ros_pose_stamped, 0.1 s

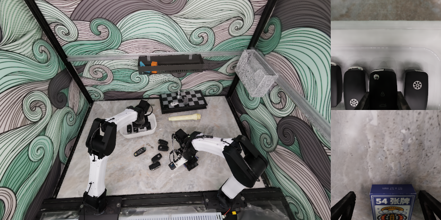R 190 -129 28, -7 11 -99, 86 50 -1, 83. L 459 135 39, 33 8 -94, 18 -98 -2, 33. Camera -108 -21 856, 65 -1 -76, -4 -100 -2
right_pose: {position: {x: 0.1902, y: -0.1292, z: 0.0283}, orientation: {x: -0.497, y: -0.865, z: -0.031, w: 0.061}}
right_gripper: {position: 0.0833}
left_pose: {position: {x: 0.4587, y: 0.1345, z: 0.0387}, orientation: {x: -0.981, y: -0.087, z: -0.173, w: 0.027}}
left_gripper: {position: 0.0330}

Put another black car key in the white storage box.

right_pose: {position: {x: 0.1929, y: -0.1250, z: 0.0184}, orientation: {x: -0.497, y: -0.865, z: -0.033, w: 0.060}}
right_gripper: {position: 0.0843}
left_pose: {position: {x: 0.4591, y: 0.1334, z: 0.0273}, orientation: {x: -0.980, y: -0.088, z: -0.177, w: 0.024}}
left_gripper: {position: 0.0224}
